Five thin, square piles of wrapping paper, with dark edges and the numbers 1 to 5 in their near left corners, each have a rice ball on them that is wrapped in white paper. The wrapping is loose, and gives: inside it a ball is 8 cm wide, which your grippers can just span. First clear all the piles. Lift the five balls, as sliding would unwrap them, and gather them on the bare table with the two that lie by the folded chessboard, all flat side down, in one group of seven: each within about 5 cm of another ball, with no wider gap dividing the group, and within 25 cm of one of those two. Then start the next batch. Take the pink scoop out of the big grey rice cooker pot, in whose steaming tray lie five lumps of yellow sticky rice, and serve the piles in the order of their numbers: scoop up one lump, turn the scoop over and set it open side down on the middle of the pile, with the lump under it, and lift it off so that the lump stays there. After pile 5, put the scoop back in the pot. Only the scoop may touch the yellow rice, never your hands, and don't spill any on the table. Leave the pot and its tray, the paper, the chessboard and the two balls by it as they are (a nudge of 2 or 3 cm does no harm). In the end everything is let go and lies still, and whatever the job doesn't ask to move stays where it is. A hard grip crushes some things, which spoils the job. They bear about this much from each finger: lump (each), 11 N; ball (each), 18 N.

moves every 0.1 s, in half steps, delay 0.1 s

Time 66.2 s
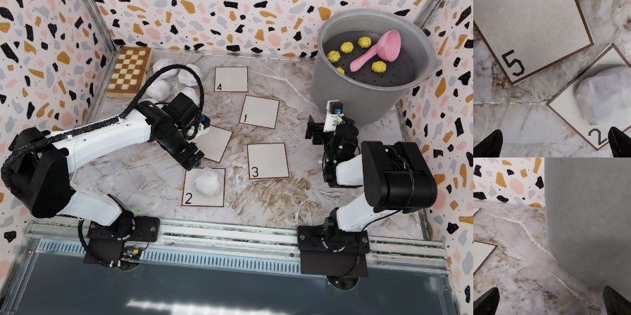C563 R570687384504526596600493498093 L463692347514598513571499430091

L545486453508518495500
L535486468508514495500
L528488477508512495500
L524488479508510495500
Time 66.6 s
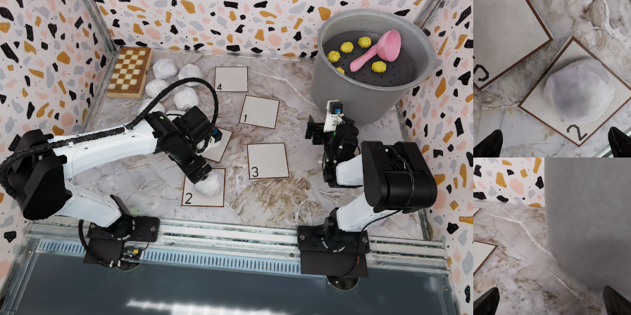C563 R570687384504526596600493498093 L469692338516598510562498422091

L522488482508510495500
L519488486508508495500
L517488488508506495500
L517488490508506495500
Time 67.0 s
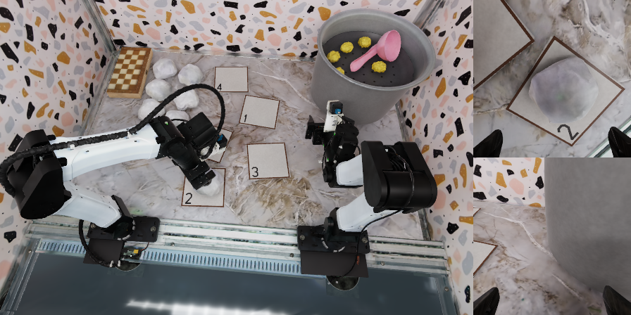C563 R570687384504526596600493498093 L472692334517598509558498418091

L517488490508506495500
L517488490508506495500
L514488495508504495500
L510488501508502495500
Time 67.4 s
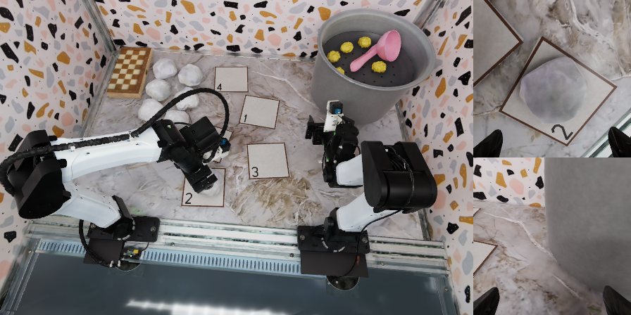C563 R570687384504526596600493498093 L474692332517598509555498416091

L509488505508500495500
L507488505508500495500
L507488505508500495500
L507488505508500495500
L506488503506500495500
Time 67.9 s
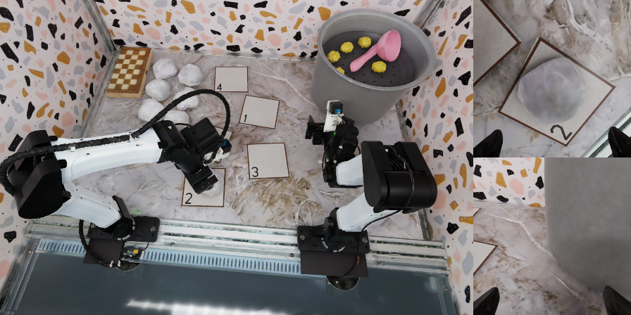C563 R570687384504526596600493498093 L474692332517598509554499416091

L504490504504500496500
L502494502
hold
hold
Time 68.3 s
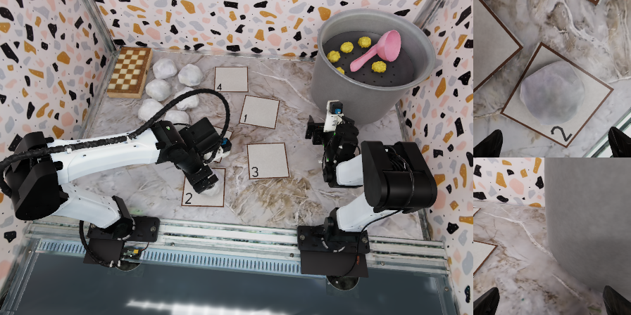C563 R570687384504526596600493498093 L475691332519598511554499416091

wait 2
L515522509503500494500
L530546517507500489500
L528566517505500491500
L524576514
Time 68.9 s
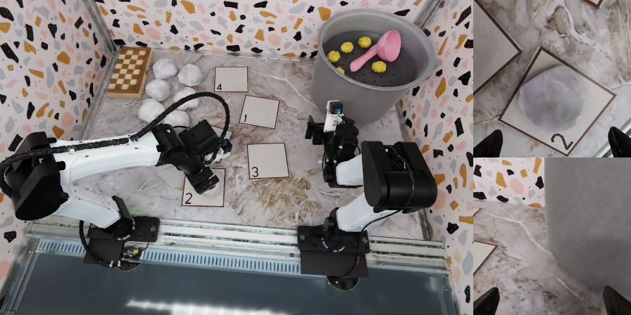C563 R570687384504526596600493498093 L476694333521597513554499416091

L515570509500500500500
L508562503500500502500
L504546502498500502500
L500538500498500504500
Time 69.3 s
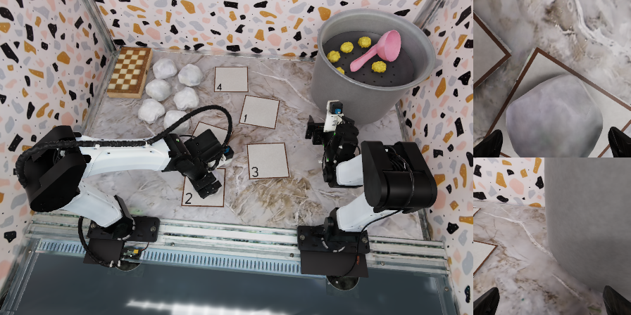C563 R570687384504526596600493498093 L477705333520597513554500416091

L500526500
L500518500
L500514498498500502495
L498512498498500502495
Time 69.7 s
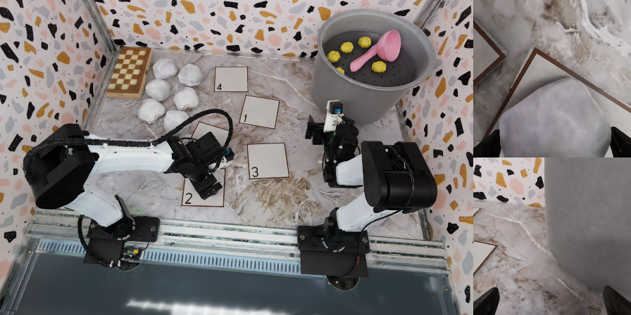C563 R570687384504526596600493498093 L477707334520597513554500416090

L496512496498500504495
L496512496496500504495
L496510496498502504495
L498508496498502502495
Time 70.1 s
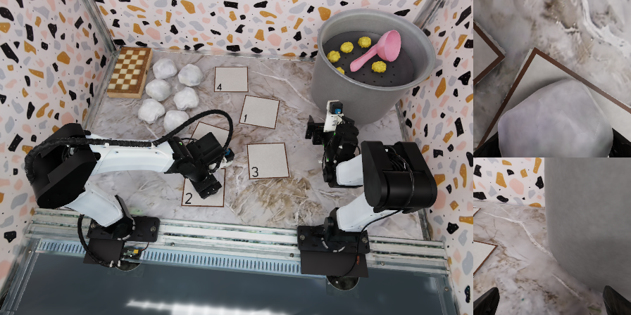C563 R570687384504526596600493498093 L477708333520597512554500416083

L500502498498502500495
L500502498500500500495
L498502500500500500495
L498502500500500500495
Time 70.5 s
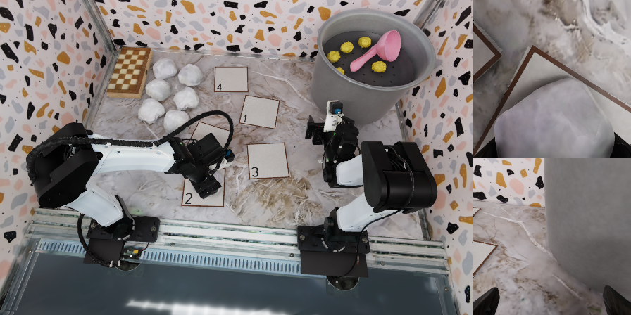C563 R570687384504526596600493498093 L477709333519597512554500416078

L498502500500500500495
L498502500500500500508
L500502500
L500502500
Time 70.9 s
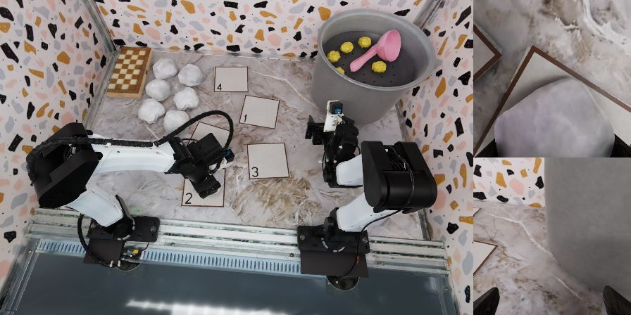C563 R570687384504526596600493498093 L477709333519597512554500416076

L483490490495500509500
L468478481491500515500
L468448481491500515500
L472418483491500513500
L502388500500500498500
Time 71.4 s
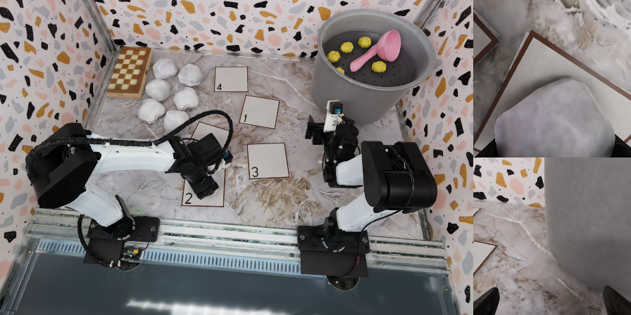C563 R570687384504526596600493498093 L473708331513599508554500416076

L536370520510500481500
L536398520512500481500
L523432512507500487500
L509462505503500494500
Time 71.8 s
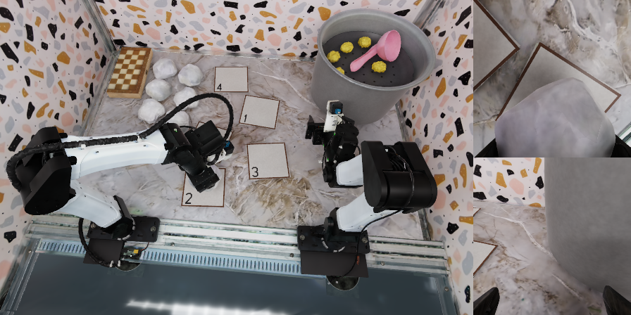C563 R570687384504526596600493498093 L476695333516598511554500416076

L506468503503500494500
L513466507505500491500
L515466509505500489500
L517466508505500489500
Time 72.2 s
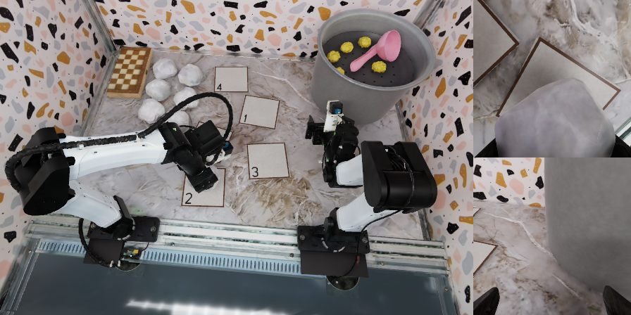C563 R570687384504526596600493498093 L475694332515598510554500416076

L515472509505500491500
L509484505
L502498502
hold
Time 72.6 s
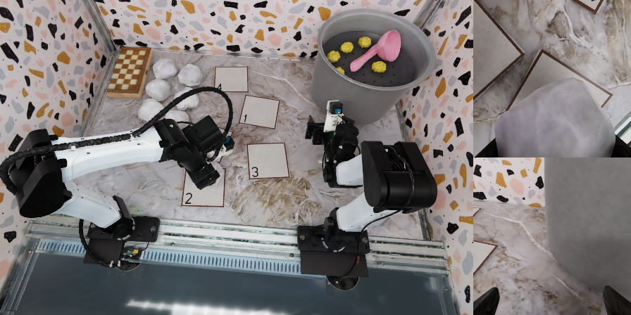C563 R570687384504526596600493498093 L477690333519597512554500416076

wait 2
L481502514500492500500
L463502528498484500500
L442502544498474500500
L427506552498468502500
L430510541498472504500
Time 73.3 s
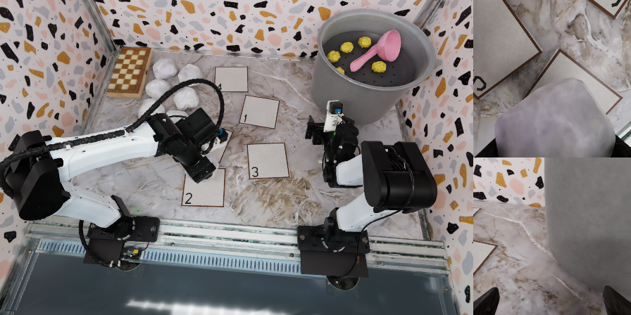C563 R570687384504526596600493498093 L472689339519597514563499422076

L432512539498474504500
L430512541498474504500
L432510541498474502500
L430510543498472502500
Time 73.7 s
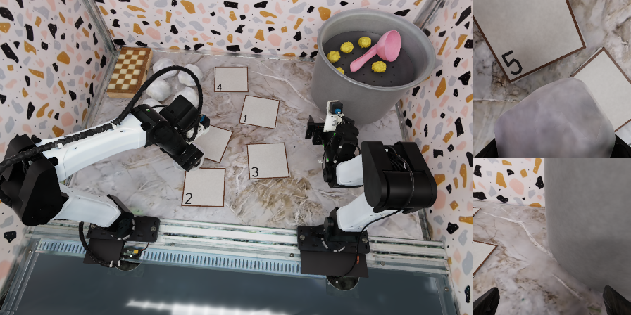C563 R570687384504526596600493498093 L462689347516597518576499435076

L430510543498472502500
L434510541498472502500
L432510545498470502500
L434510547498470502500
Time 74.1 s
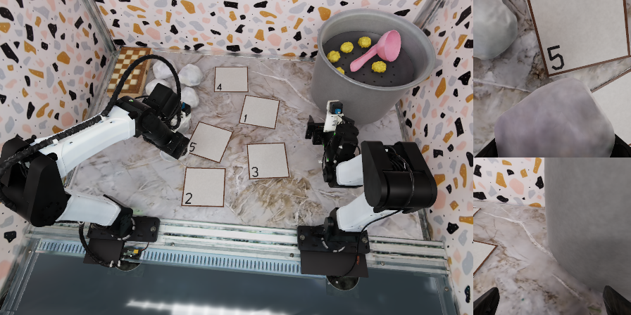C563 R570687384504526596600493498093 L451689356513597521586500450077

L437508549498472502500
L439506555498470502500
L438502561500470500500
L440502558500470500500
